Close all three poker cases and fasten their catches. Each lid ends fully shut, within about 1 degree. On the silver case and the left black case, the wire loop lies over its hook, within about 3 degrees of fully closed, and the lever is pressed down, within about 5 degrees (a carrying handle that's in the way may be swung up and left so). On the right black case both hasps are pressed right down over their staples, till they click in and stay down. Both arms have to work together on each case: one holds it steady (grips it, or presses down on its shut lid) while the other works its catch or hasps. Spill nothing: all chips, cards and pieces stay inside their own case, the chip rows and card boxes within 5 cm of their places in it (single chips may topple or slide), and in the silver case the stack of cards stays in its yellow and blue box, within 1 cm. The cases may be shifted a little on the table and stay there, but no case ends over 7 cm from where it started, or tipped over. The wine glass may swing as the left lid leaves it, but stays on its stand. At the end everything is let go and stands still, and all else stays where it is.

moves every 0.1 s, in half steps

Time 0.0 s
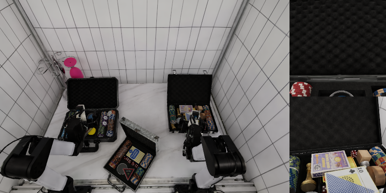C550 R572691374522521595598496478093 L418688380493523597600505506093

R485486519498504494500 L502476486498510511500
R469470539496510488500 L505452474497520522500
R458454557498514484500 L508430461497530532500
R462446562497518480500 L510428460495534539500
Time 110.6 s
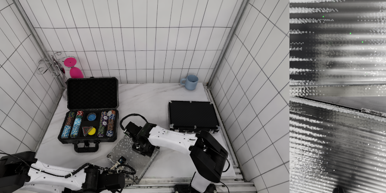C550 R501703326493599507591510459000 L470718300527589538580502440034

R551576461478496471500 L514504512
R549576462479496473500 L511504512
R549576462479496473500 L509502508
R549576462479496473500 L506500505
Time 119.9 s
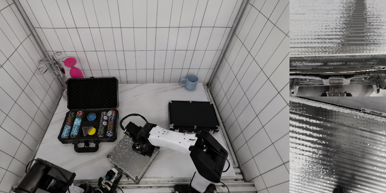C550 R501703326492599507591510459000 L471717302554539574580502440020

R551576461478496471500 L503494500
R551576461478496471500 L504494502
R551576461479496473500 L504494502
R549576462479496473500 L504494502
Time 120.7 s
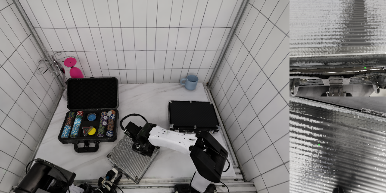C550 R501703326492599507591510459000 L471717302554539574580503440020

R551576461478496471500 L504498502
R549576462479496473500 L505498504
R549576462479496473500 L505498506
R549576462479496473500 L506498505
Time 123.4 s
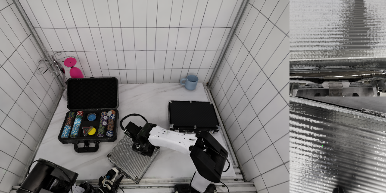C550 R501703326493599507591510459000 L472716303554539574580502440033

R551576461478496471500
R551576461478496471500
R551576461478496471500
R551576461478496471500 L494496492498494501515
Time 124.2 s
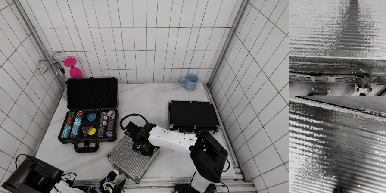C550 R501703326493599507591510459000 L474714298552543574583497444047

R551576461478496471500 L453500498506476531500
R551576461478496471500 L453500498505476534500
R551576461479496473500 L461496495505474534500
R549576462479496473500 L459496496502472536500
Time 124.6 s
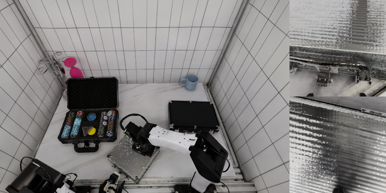C550 R501703326493599507591510459000 L473713296537549579589505456047

R549576462478496471500 L456498495503468540500
R551576461478496471500 L458498497503474538500
R551576461478496471500 L462500496503470540500
R549574462479496473500 L460500497501468544500
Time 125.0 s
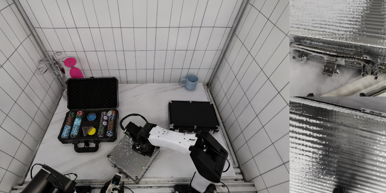C550 R501703326493599507591510459000 L471714294518555582593516468047

R549576462479496473500 L467500500502474536500
R549576462479496473500 L468496504503484528500
R551576461478496471500 L463494511507492522500
R551576461478496471500 L470494510506496518500
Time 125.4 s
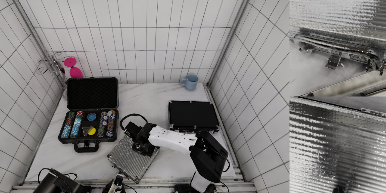C550 R501703326493599507591510459000 L470714293508557582594523475047

R551576461478496471500 L478494507506498515500
R549576462479496473500 L480496507506498515500
R549576462479496473500 L485496506505498514500
R549576462479496473500 L490496503504500509500
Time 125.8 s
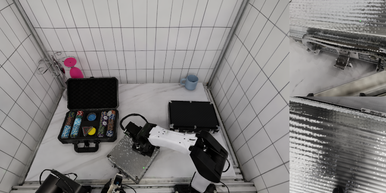C550 R501703326493599507591510459000 L467714293504555583593529477047

R551576461478496471500 L496496501
R551576461478496471500
R551576461478496471500
R551576461479496473500
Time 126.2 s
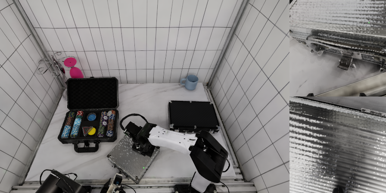C550 R501703326493599507591510459000 L467713294503555584593530477047

R549576462479496473500
R549576462479496473500
R551576461478496471500 L508502507
R551576461478496471500 L511504514
R551576461478496471500 L515506519
R551576461479496473500 L517508522
R549576462479496473500 L519506521502506499500
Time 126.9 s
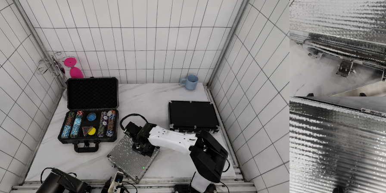C550 R501703326493599507591510459000 L467714296501556583593530479047

R549576462479496473500 L517506522503508498500
R551576461478496471500 L514504522503508498500
R551576461478496471500 L514504522503508498500
R551576461478496471500 L515500516502506496500
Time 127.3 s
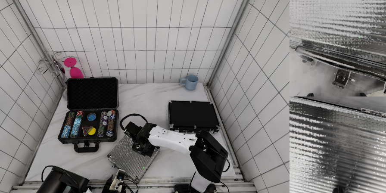C550 R501703326493599507591510459000 L468716298501556583592531478047

R549576462479496473500 L515496519504506495500
R549576462479496473500 L513494520504506495500
R551576461478496471500 L510494520504506495500
R551576461478496471500 L508492517504504495500
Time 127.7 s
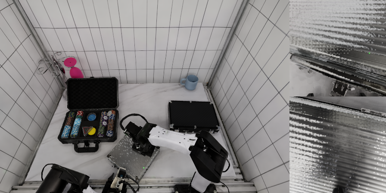C550 R501703326493599507591510459000 L469716301501556583592532477047

R551576461478496471500 L507494512504504495500
R549576462479496473500 L506494508502504493500
R549576462479496473500 L506494505502504493500
R549576462479496473500 L506494505502504493500
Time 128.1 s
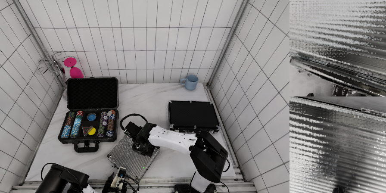C550 R501703326493599507591510459000 L469716301502556583592532477047

R551576461478496471500 L506494505502502493500
R551576461478496471500 L506494505502502493500
R551576461478496471500 L506494505
R551576461479496473500 L505494504
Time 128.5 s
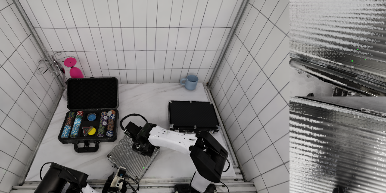C550 R501703326493599507591510459000 L469716302503556583592530476047

R549576462479496473500 L504494502
R549576462479496473500 L501496502
R551576461478496471500
R551576461478496471500
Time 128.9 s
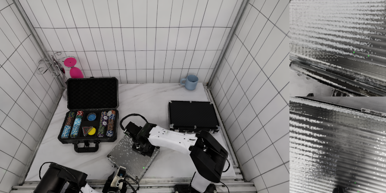C550 R501703326493599507591510459000 L470716302504555583593529476047

R551576461478496471500
R549576462479496473500 L497500502
R549576462479496473500 L494500505
R549576462479496473500 L492500506
R551576461478496471500 L494500505
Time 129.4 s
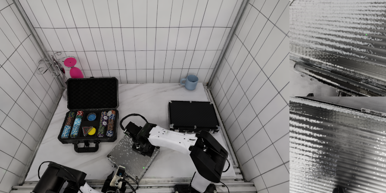C550 R501703326493599507591510459000 L469716303504555584593529476047

R551576461478496471500 L495500504
R551576461478496471500 L497500502
R551576461479496473500 L497500502
R549576462479496473500 L497500502
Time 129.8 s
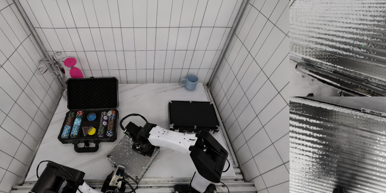C550 R501703326493599507591510459000 L468715303505555583593529476047

R549576462479496473500 L497500502
R551576461478496471500 L497500502
R551576461478496471500 L497500502
R551576461478496471500 L497500502
R551576461479496473500 L497500502
R549576462479496473500 L497500502
R549576462479496473500 L497500502
R551576461478496471500
R551576461478496471500
R551576461478496471500 L496500501
R551576461479496473500
R549576462479496473500
R549576462479496473500
R551576461478496471500
R551576461478496471500
R551576461478496471500
R551576461478496471500
R549576462479496473500
R549576462479496473500
R549576462479496473500
R551576461478496471500
R551576461478496471500 L495498496
R551576461478496471500 L492496493
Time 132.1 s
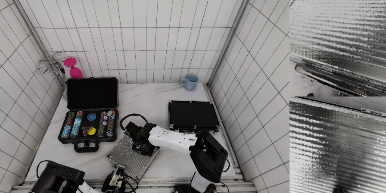C550 R501703326493599507591510459000 L469716303505555583593528476047

R551576461479496473500 L490496490
R549576462479496473500 L486494488
R549576462479496473500 L486494488
R551576461478496471500 L484494489
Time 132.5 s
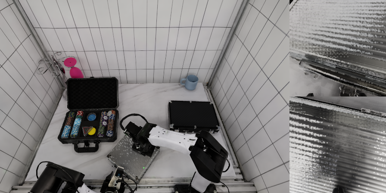C550 R501703326493599507591510459000 L468715302505554584593528476048

R551576461478496471500 L487492490
R551576461478496471500 L487490490
R551576461478496471500 L487488492
R549576462479496473500 L488488494
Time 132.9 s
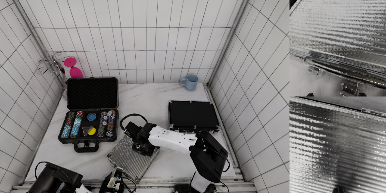C550 R501703326493599507591510459000 L467714301506554584593528476048

R549576462479496473500 L491490494
R549576462479496473500 L491492494
R551576461478496471500 L500498493
R551576461478496471500 L500498493
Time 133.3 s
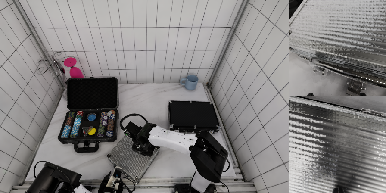C550 R501703326493599507591510459000 L466713301505554584593529476048

R551576461478496471500 L500498493
R551576461478496471500 L500498493
R549576462479496473500 L500498493
R549576462479496473500 L499498496
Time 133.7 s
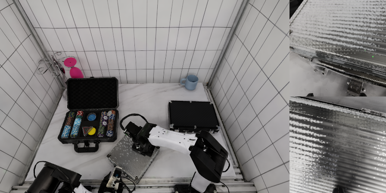C550 R501703326493599507591510459000 L466713301504554584593529477048

R549576462479496473500
R551576461478496471500
R551576461478496471500
R551576461478496471500
